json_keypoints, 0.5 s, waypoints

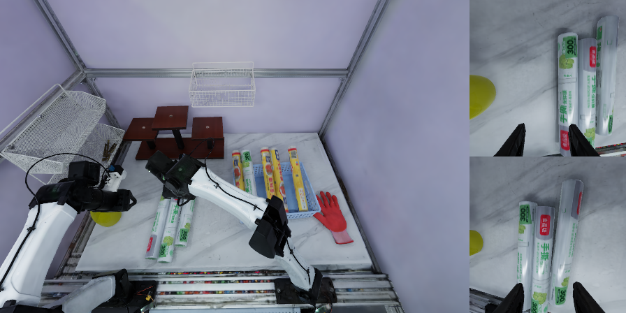R 284 128 186, 32 27 -91, 6 -96 -26, 47. L 252 310 174, 37 -14 -92, -3 -99 14, 46. Camera -50 -61 793, 63 -1 -78, -2 -100 0
{"right": {"points": [245.1, 95.8, 295.4, 281.9, 160.0, 195.1, 285.9, 95.5, 177.7]}, "left": {"points": [207.5, 326.4, 284.3, 250.8, 276.7, 178.7, 252.7, 342.5, 169.4]}}

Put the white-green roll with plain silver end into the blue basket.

{"right": {"points": [247.5, 95.6, 277.3, 285.1, 149.2, 171.3, 286.2, 83.3, 159.5]}, "left": {"points": [204.3, 323.4, 281.3, 240.4, 267.6, 176.1, 244.9, 332.1, 163.9]}}
